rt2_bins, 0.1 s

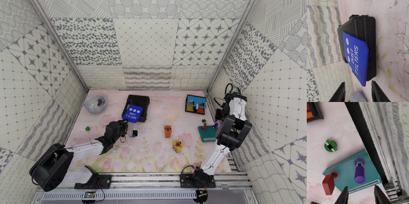R 335 -506 113, 0 0 -100, -43 -90 0, 41. L 335 140 101, 84 -28 -46, -43 16 -89, 41. Camera -106 -40 878, 63 -1 -78, -1 -100 1

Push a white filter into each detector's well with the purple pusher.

0 128 128 128 128 128 128 141 127 128 127 128 128 128 140
